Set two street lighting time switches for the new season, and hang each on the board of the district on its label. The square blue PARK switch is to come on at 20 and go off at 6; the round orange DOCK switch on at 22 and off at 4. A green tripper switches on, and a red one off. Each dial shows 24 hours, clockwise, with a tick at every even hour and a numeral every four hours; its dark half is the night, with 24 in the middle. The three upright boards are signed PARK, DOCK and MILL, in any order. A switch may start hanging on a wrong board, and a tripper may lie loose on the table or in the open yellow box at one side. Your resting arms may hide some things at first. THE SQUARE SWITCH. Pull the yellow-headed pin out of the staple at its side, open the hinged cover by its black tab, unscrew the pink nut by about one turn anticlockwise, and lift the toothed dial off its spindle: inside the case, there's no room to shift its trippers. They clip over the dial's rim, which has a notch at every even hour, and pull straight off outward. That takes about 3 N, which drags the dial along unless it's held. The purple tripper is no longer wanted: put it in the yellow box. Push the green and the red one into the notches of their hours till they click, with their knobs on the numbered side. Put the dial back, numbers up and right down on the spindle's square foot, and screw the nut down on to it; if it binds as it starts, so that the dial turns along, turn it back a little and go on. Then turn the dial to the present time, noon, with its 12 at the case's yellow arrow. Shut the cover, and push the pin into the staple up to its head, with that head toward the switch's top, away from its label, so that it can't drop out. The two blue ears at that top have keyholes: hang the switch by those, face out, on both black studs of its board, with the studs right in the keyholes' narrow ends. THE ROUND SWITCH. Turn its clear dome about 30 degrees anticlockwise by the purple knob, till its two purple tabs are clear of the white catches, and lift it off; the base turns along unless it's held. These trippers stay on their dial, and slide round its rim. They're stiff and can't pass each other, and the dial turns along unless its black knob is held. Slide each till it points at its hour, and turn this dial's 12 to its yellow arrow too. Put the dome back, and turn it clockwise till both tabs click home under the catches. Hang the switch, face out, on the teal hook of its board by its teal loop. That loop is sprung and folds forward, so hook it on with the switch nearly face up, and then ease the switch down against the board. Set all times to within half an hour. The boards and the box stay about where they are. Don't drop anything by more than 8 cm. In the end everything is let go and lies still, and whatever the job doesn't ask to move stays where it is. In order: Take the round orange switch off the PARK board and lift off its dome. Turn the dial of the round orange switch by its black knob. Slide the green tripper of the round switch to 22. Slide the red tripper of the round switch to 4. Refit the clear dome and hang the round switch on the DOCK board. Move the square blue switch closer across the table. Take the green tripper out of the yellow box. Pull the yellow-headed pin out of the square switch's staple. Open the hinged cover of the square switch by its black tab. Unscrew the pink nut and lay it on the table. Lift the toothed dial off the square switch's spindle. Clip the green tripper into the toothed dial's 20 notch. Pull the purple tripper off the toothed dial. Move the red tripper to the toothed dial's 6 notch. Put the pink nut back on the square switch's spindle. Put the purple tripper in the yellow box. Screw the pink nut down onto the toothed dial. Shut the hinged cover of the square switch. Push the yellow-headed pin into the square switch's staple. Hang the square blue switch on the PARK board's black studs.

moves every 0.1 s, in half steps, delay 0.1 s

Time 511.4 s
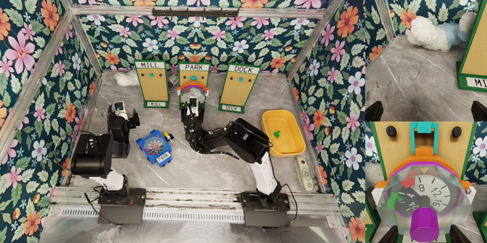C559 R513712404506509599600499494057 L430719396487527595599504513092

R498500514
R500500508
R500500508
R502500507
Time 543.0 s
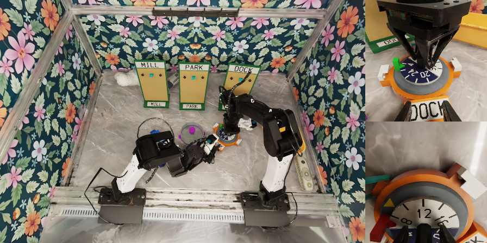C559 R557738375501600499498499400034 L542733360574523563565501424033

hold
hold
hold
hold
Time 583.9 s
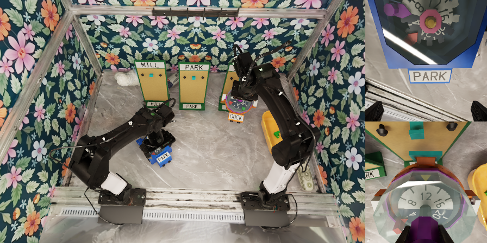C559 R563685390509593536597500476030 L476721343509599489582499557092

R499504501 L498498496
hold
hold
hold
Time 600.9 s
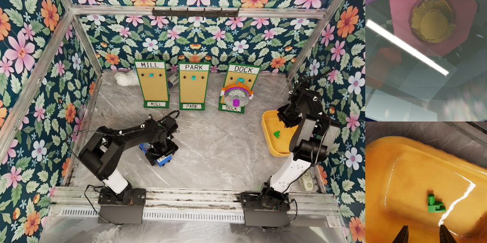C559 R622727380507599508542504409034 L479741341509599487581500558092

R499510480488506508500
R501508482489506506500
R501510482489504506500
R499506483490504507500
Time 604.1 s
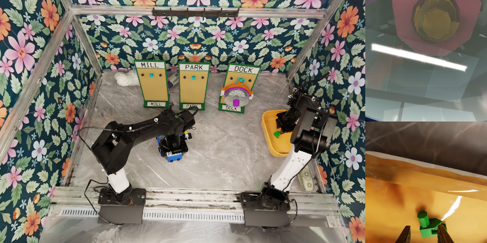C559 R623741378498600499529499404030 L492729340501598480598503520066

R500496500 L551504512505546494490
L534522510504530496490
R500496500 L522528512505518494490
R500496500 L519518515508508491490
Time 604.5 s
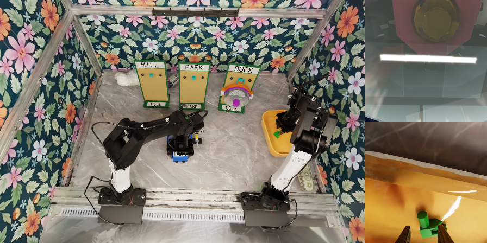C559 R623741378498600499529499404030 L497732340496598479600504500066

R500496500 L518518513508504491490
R500496500 L518520513510502493490
R500496500 L518514513508502494490
R500496500 L516514512507502493490
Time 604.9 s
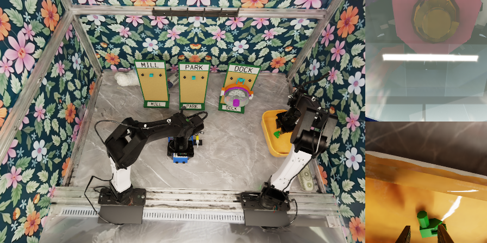C559 R623741378498600499529499404030 L498736340496598480600503497066

L518512513507502493490
L516512512507502493490
L516514512507500493490
L516512512507500493490
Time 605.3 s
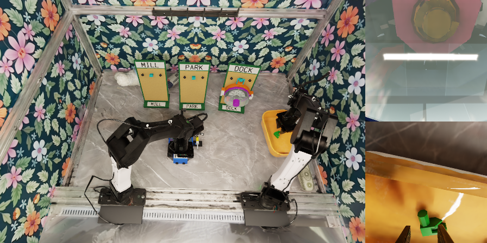C559 R623740378498600499529500404030 L498739340496598480600503497066

L516516509505500494490
L513512507504500496490
L513510504
L510506501
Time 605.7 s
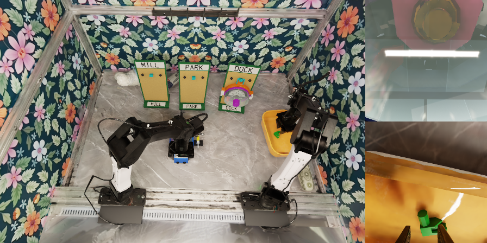C559 R623740378498600499529500404030 L498740342498598483600502497066

L508504500
L510504498
L510504498
L507502498
L507502498
L507502498
L506502500
L506502500
L506502500
L506502500
R500508503496496504500 L504502498499500499527
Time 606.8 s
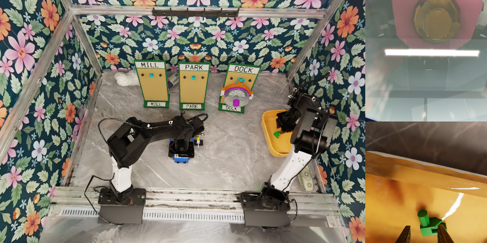C559 R623740378498600499529500404030 L499741342498599484600502497066

R503516506495492509500 L504502498499500499527
R502522507495492509500 L503476503499500499524
R503530508496492507500 L498446511
R500538503495494506500 L499422516
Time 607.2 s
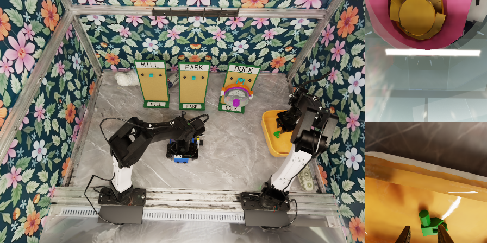C559 R623740378496600498531500405030 L500741341498599483600501496092

R500538503496496504500 L496406516
R502534504 L489424503517500499500
R502530504 L481448491534500499500
R501526501 L480468484547498500500
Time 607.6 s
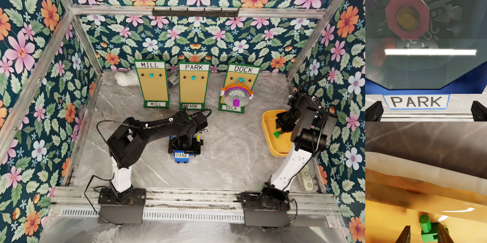C559 R623742378495600498532500405030 L502733342500599486600500496092

R501526501 L485482486555496499500
R500526500 L493486502562492498500
R500526500 L495486512566490493500
R501520499 L499482516568490492500
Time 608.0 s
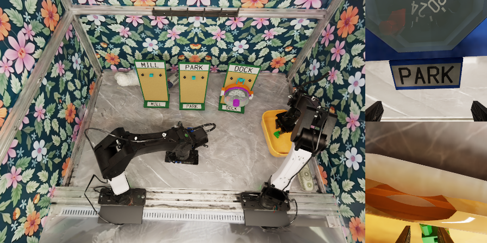C559 R623743379495600498532499405030 L499733335498600507600503491092

R499512499 L501480517569488490500
R494510497 L502478518570488489500
R493508496 L499478518570488489500
R493508496 L499474518570486486500
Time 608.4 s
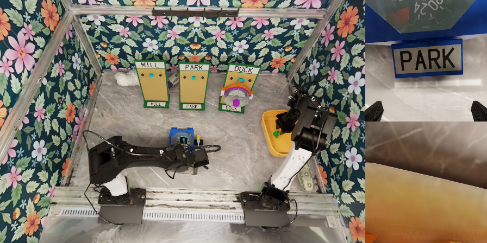C559 R624745379496600498532499405030 L499735332498594535599505490092

R494506495 L501470517572486485500
R495504493 L501468517572488485500
R493504493 L498472514570488486500
R493504493 L494476516568488489500
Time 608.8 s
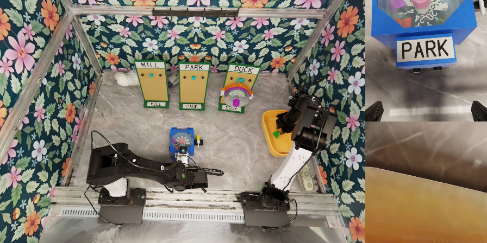C559 R624745379495600498532499405030 L499735329502580560599504491092

R494500495 L492476514562488489500
R499494499 L494470516555490488500
R499494499 L492470514552490488500
R499494499 L489468512552492491500
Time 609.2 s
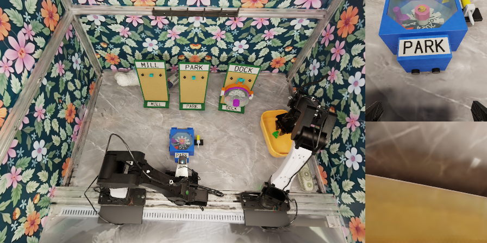C559 R624746379494600496532498405030 L499736327503563578600503493092

R499496499 L489470509552494494500
R499496499 L495466512539496493500
R499496499 L501462514527496492500
R499496499 L501460517518498492500
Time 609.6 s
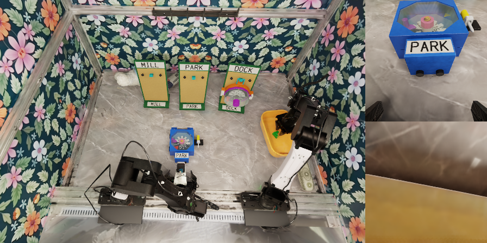C559 R624746379494600496532498405030 L498737327502548588600503496092

R499496499 L501464514514498497500
R499496499 L499468513514500499500
R499496499 L499468513513500501500
R499496499 L500474511510500501500
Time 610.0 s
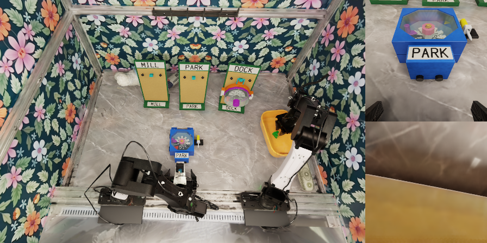C559 R624746378494600496532498405030 L498735327502545589600501497092

R501496501 L500482508
R503496506 L500488503
R505496507 L500492500
R505496507 L500496500
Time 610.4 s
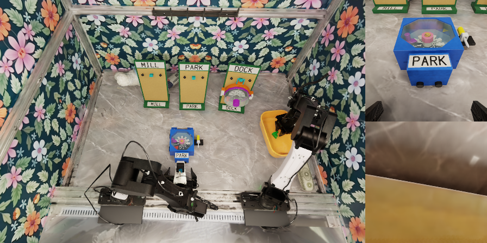C559 R623746378493600495532497405030 L498732328503541591600502496092

R505496507
R505496507
R505496507
R503496506
R503496506
R503496506
R503496506
R503496506
R503498506
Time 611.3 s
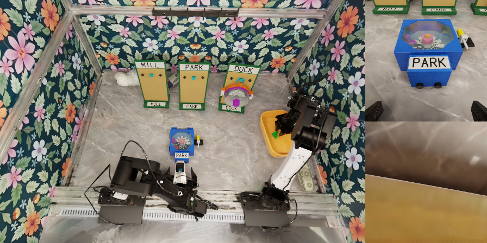C559 R623746378493600495532498405030 L498732328503541591600501496092

R503498503
hold
hold
hold
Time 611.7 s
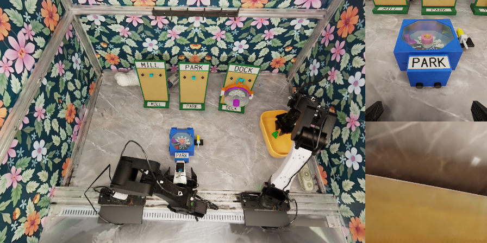C559 R623746378494600496532498405030 L498732328503541591600501496092

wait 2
R500500500503500494500
R499498499504500487500
R497496500506500481500
R497496503506500479500
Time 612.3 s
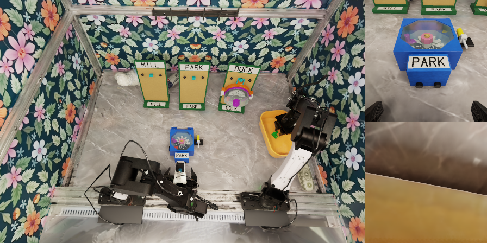C559 R622746378495600497533499405030 L498732328503541591600501496092

R499498504505502483500
R503502506502502486500
R504504504502504489500
R501504501501504490500
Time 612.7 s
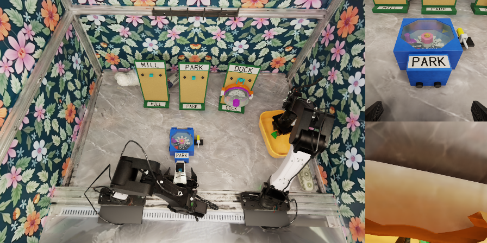C559 R620745378501600500533500406030 L498732328503541591600501497092

R503502500500502492500
R503500500498502493500
R506502500
R507502498
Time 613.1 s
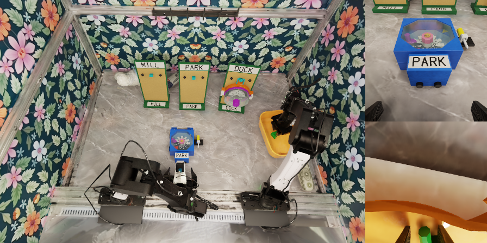C559 R620745378503600501533500406030 L498732328503541591600501497092

R507502498
R507502498
R506502500
R504502498
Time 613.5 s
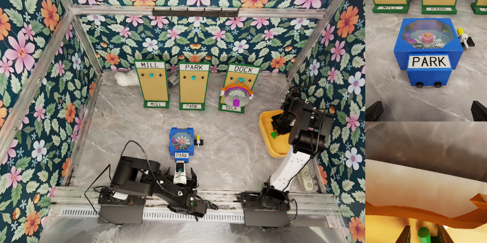C559 R620745378504600501532499405030 L498732328503541591600501497092

hold
hold
hold
hold
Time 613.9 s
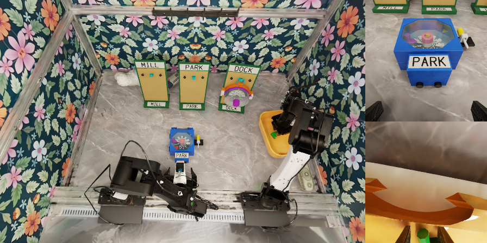C559 R621745378506600500532498405030 L498732328503541591600501497092

hold
R497502500
R494502497
R491500497
R490500496
R493498499
R494496500
R493496499
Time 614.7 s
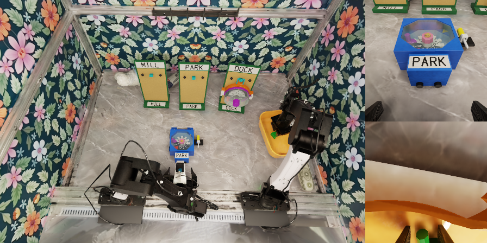C559 R620746378506600500532498405030 L498732328503541591600501497092

R494496497
R494496497
R496496499
R497498500500500503477
R497498500500500503477
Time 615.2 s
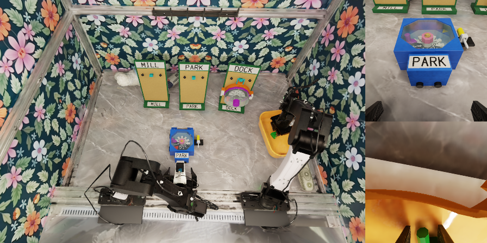C559 R620746377506600500532498405024 L498732328503541591600501497092

R497498500500500503489
hold
hold
hold
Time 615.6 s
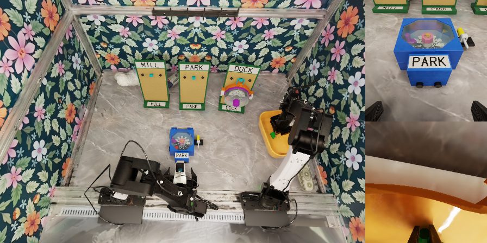C559 R619745377506600500532498405011 L498732328503541591600501497092

R501500501500500500504
hold
R501484501
R501470501
R501456501
R504446504
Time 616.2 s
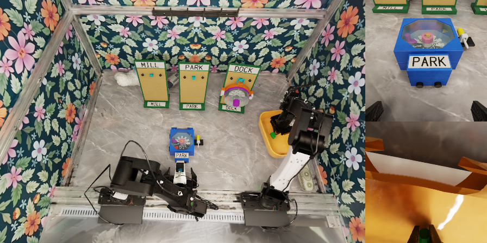C559 R619744377505600499532497405011 L498732328503541591600501497092

R504460504
R503478503
R504494501
R504498504
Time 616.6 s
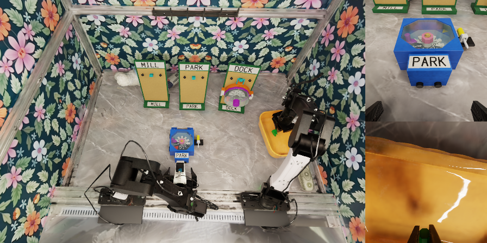C559 R619738377505600500532498405011 L498732328503541591600501497092

R506498505
R506498508
R506498508
R505498507
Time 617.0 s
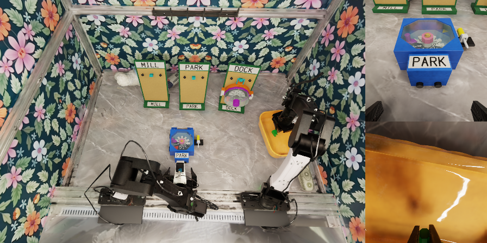C559 R619738377505600499532498405011 L498732328503541591600501497092

R504500504
R504502501
R504502501
R503502503
R503502503
hold
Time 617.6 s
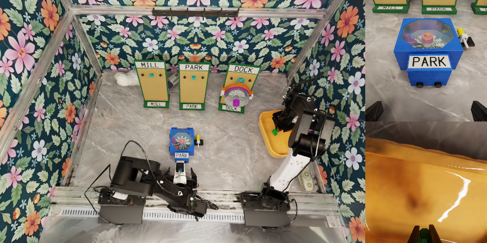C559 R619738377505600500532498405011 L498732328503541591600501497092

hold
hold
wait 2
R501462499
R501422499
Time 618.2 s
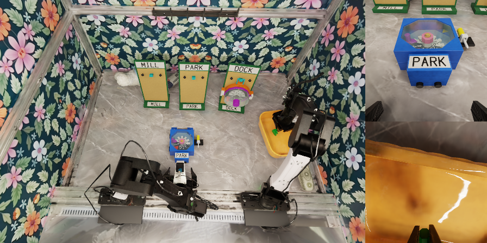C559 R619737378506600500532499405011 L498732328503541591600501497092

R487406493508488500500
R470406480516478501500
R452436464521466501500
R439468466524458503500
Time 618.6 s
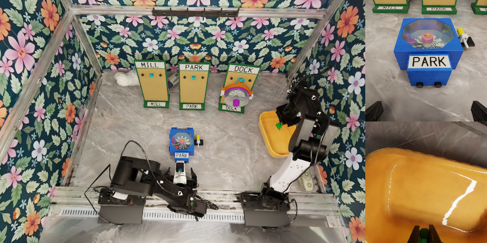C559 R620724379508599509536505407011 L498732328503541591600501497092

R432494473526452505500
R437500488531450504500
R439494498538450503500
R439488504541450503500
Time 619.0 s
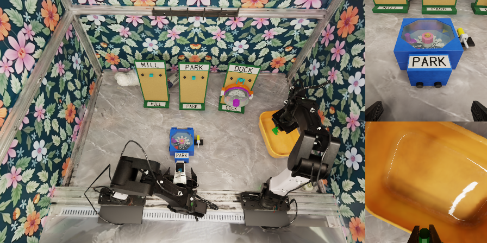C559 R611722372505598520554514417011 L498732328503541591600501497092

R439486507544448503500
R438486508544448503500
R435488505543448504500
R434486507544446503500
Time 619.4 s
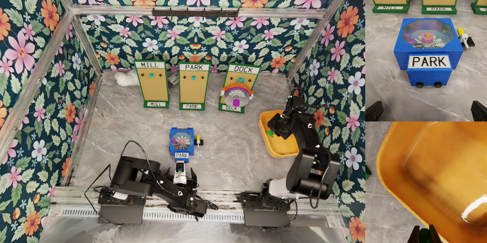C559 R604721370500593537570527434011 L498732328503541591600501497092

R434484507544446503500
R434484504544446503500
R431484504544446503500
R431484504544444503500
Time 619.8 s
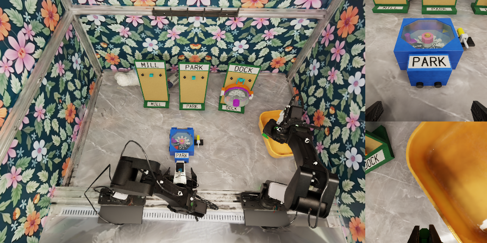C559 R597720368490585552583536457011 L498732328503541591600501497092

R428486504544444503500
R428486504547444502500
R425488504547444502500
R425488504547444502500
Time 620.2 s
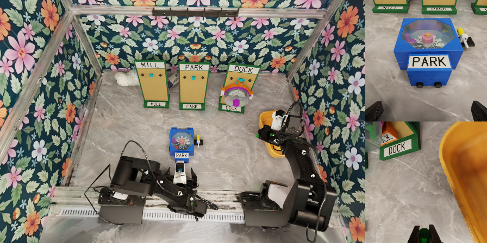C559 R589721366478576562590541482011 L498732328503541591600501497092

R424486506550442502500
R422488504550442502500
R421488506550442502500
R420486505552442502500
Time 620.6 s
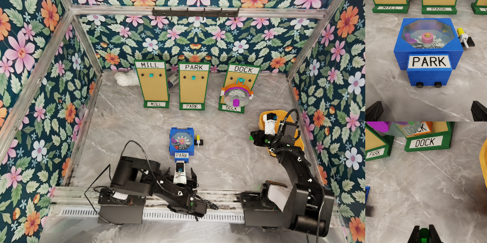C559 R580723366463565566590542510011 L498732328503541591600501497092

R421486503552444502500
R422490502551444504500
R424488500551444504500
R424486500552444502500
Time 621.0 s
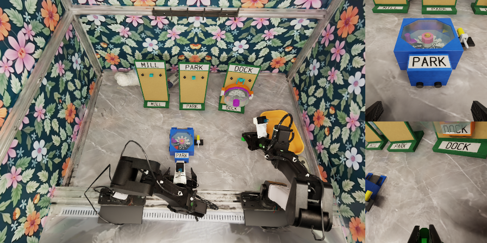C559 R570725366447553566585538537011 L498732328503541591600501497092

R422484496555444502500
R422482493557444503500
R425480490557444503500
R427478490557444503500
